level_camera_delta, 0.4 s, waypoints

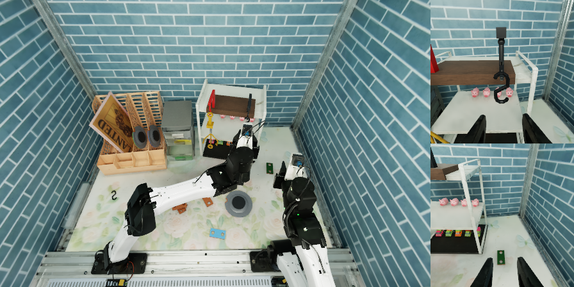R 265 590 388, 18 17 97, 98 -4 -17, 29. L 118 540 496, 18 -2 98, 98 -1 -18, 41. Camera 894, 0 77 64, 100 -1 0

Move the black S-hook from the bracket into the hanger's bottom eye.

R500499500501500500500 L500503515499495501501
